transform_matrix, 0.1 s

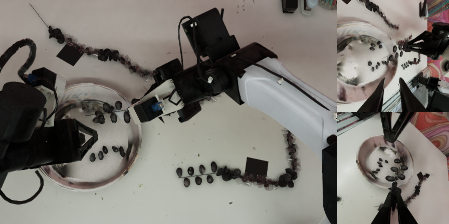R 294 -20 101, -6 73 -68, 82 42 39, 10. L 225 81 130, 35 -60 -72, -8 -79 61, 27. Camera 1 2 853, 34 -8 -94, -4 -100 7
right matrix: -0.569 0.821 -0.059 0.294 0.534 0.423 0.732 -0.020 0.625 0.385 -0.679 0.101; gripper: 0.010
left matrix: 0.934 -0.084 0.347 0.225 0.150 -0.788 -0.597 0.081 0.324 0.610 -0.724 0.130; gripper: 0.027

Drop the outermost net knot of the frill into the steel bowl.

right matrix: -0.569 0.820 -0.058 0.295 0.534 0.422 0.733 -0.020 0.625 0.386 -0.678 0.101; gripper: 0.000
left matrix: 0.870 0.053 0.491 0.246 0.362 -0.744 -0.561 0.075 0.336 0.666 -0.667 0.123; gripper: 0.028
